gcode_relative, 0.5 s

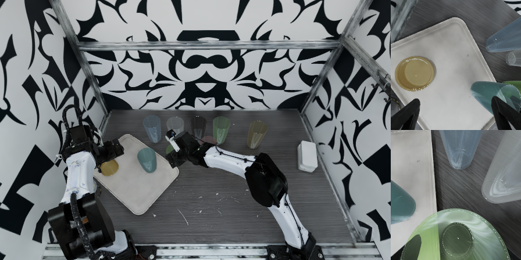R 407 153 72, 49 49 -72, 70 -71 -2, 82. L 348 406 160, 55 -7 -83, 34 -89 30, 90. Camera -118 66 894, 63 -1 -78, 0 -100 0

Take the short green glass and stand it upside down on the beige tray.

T1 G91 G1 X9.0 Y-19.2 Z44.7 A22.9 B12.1 C-1.9 S55.5
T2 G91 G1 X4.7 Y-70.2 Z34.4 A-15.7 B-20.8 C9.4 S89.7
